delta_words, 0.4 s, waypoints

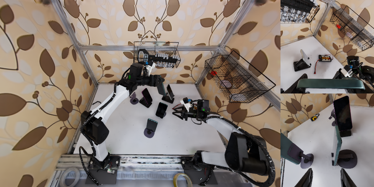R 254 643 358, -87 35 36, 48 37 80, 44. L 119 432 471, 89 27 36, 45 -54 -71, 71. Camera 798, 0 77 64, 100 0 0

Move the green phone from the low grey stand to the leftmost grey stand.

R left 13 down 5 away 40 tipaway 1 open 1 L tipaway 0 close 15
